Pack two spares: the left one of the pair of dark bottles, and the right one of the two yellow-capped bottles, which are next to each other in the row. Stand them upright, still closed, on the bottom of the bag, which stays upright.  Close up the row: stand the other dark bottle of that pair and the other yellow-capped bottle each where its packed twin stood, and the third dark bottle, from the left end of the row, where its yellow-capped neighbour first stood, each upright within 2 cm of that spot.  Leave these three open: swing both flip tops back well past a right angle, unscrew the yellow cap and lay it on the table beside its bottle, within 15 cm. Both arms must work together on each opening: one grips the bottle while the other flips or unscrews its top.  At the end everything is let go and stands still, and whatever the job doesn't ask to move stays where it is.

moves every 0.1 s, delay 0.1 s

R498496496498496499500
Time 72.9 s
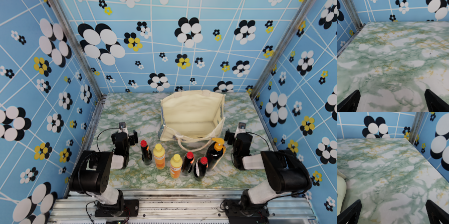C552 R601704375529535589596492472092 L435704377488540591599504512092

R496492492496492497500
R494481487497486496500
R492474482497482494500
R491473480497481494495
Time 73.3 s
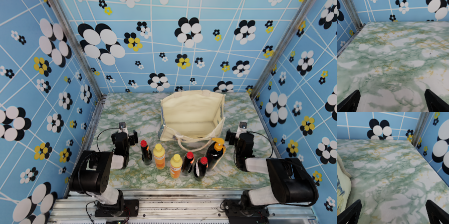C552 R601699373523535591597490479092 L435704377488540591599504512092

R489475479496481494495
R488479478496482494494
R488480478495483494500
R486477480496483494495
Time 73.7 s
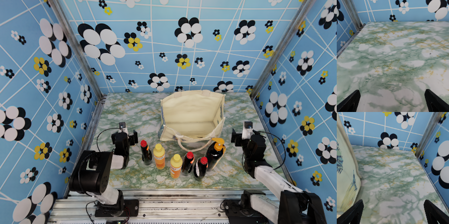C552 R600686367511531594599485493086 L435704377488540591599504512092

R485472481497483494500
R483468481498484494494
R481467480498484493500
R478466478497484493494
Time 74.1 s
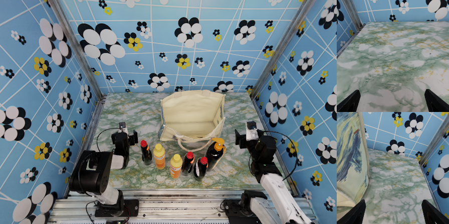C552 R597675361500530596598479506080 L435704377488540591599504512092

R477465477497485493500
R474464476496485493493
R471464475495486493495
R466465475493486493492
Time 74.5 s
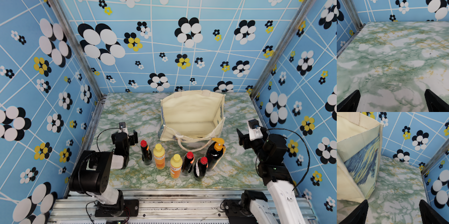C552 R591661356490529595594473519072 L435704377488540591599504512092

R464466474492486494494
R462470475492487494493
R461474475491488494500
R461487479490489494500
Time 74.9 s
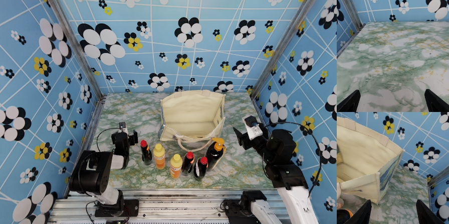C552 R577645348474531591588468536063 L435704377488540591599504512092

R464494482490491495500
R476500487492495496500
R476501487492496498500
R474500486492495499500
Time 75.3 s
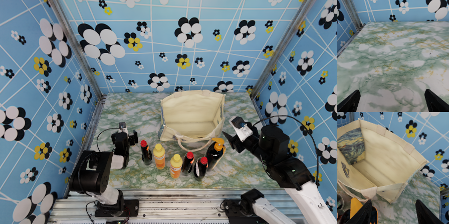C552 R563643343462541583579467553062 L435704377488540591599504512092

R469498484493493500500
R468500484492492501500
R468503483492492501500
R466503481491491502500
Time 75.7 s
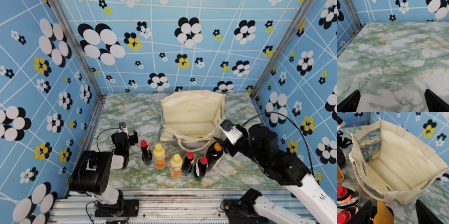C552 R551644338453548574570471565062 L435704377488540591599504512092

R478500487494494502500
R479500486494494503500
R475502483493492503500
R470502479492489503500
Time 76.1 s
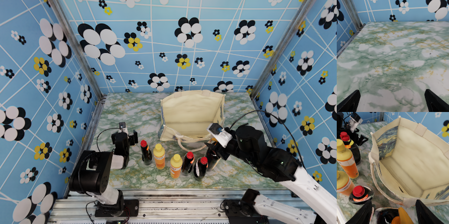C552 R542647334446555564563476574062 L435704377488540591599504512092

R467504477490488503500
R466507475489487504500
R471504476490488504500
R474504477490488505500
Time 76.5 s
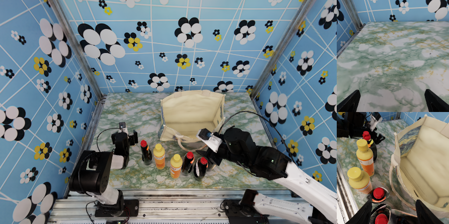C552 R531651327439561551552483583062 L435704377488540591599504512092

R477503479490489505500
R478502480491489505500
R480501482492491505500
R483501485494492504500
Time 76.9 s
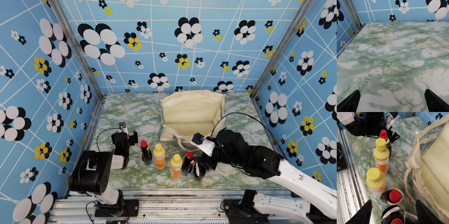C552 R525655322434564538544492590062 L435704377488540591599504512092

R486501488495494504500
R487502490496495503500
R489503491496496503500
R489505492496496502500
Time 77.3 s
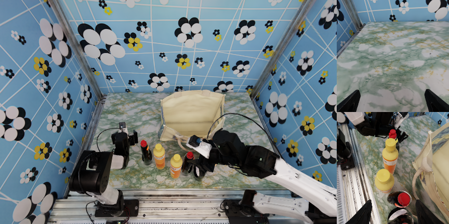C552 R522656319431565531539497592062 L435704377488540591599504512092

R490505492496496502500
R490505492496496501500
R492503493497497502500
R494502495498498502500
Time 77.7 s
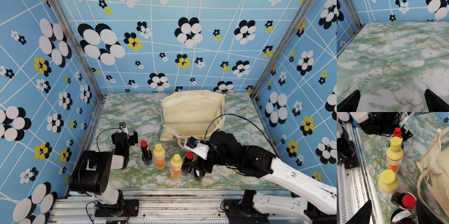C552 R520658318431567527536499593062 L435704377488540591599504512092

R495500496498498502500
R496499496
R496499496
R496498497
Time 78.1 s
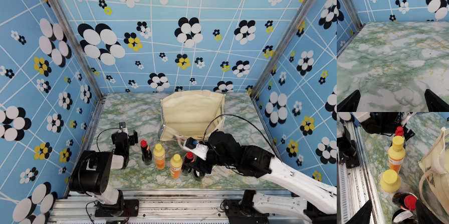C552 R520659317430567526535500594062 L435704377488540591599504512092

R497498498
R497499498
R498500499
hold
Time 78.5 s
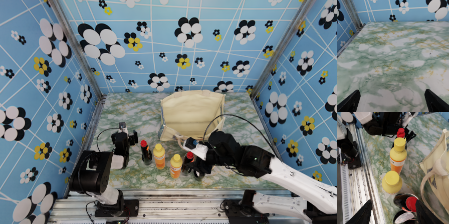C552 R519658317429566525534501594062 L435704377488540591599504512092

hold
hold
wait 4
R489502505502501502500
R477505509503501504500
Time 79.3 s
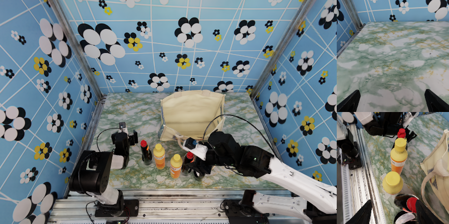C552 R518658317429566525534502594062 L435704377488540591599504512092

R470511511503502504500
R469513513503502504500
R475511513503502503500
R479509513503502503500
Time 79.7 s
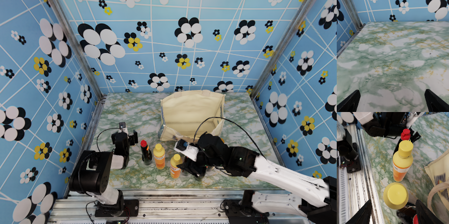C552 R510665318428565523533502594062 L435704377488540591599504512092

R485508510502502501500
R489510507501502500500
R494506505
R497502504
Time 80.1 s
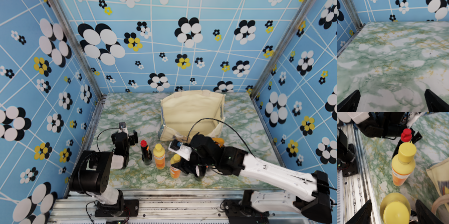C552 R505669320428565524533502594062 L435704377488540591599504512092

R499498503502502500460
R499498503502501500460
R500498503501501500460
R500498503501501500471
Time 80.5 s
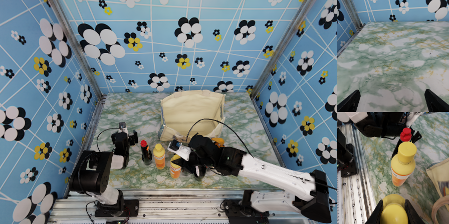C552 R505669321428565525534502594029 L435704377488540591599504512092

R500498503501501500471
R500498502501501500471
R500490501
R501482501500501499490
R501471501
R501461500
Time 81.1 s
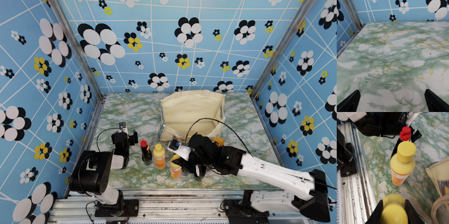C552 R505669321431568524535502594029 L435704377488540591599504512092

R499456500502500504490
R497453501504499507490
R496460502505499508490
R495467502505499508490
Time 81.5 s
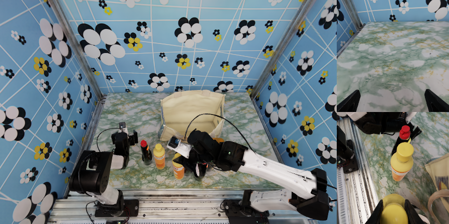C552 R507665320434572523535503594029 L435704377488540591599504512092

R494471502505499508490
R494471503505499508490
R494471503505500508490
R494470503505500509490
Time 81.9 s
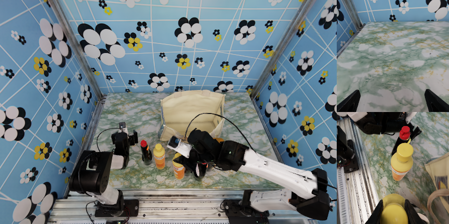C552 R507664320435572522535503594029 L435704377488540591599504512092

R494472503505500509490
R495477503504499508490
R495482501503499507490
R496484501503499506490
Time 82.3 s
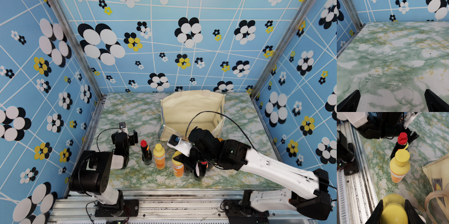C552 R506661321433570524536502593029 L435704377488540591599504512092

R496487501502499505490
R497491500502499504490
R497496500
hold
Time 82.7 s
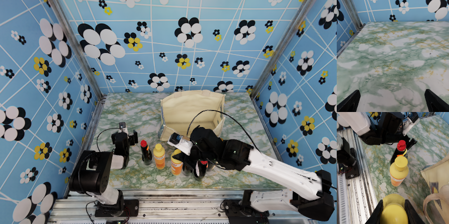C552 R506657321430566526536501593029 L435704377488540591599504512092

R499502499
R500504499
R500504499
R501504500
